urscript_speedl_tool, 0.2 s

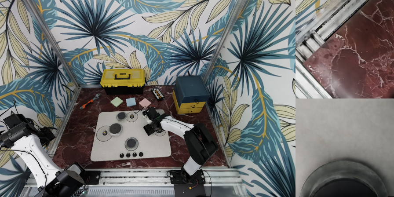R 33 839 403, -20 94 27, 80 0 60, 75. L -513 660 245, -28 93 26, 68 0 73, 52. Camera 888, 1 78 62, 100 -1 0

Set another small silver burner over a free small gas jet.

speedl(in_tool([0.004, 0.001, 0.000, 0.03, 0.01, 0.01]), a=5) # right
rq_move(66) # right
speedl(in_tool([0.000, 0.000, 0.000, 0.00, 0.00, 0.00]), a=5) # left
rq_move(113) # left
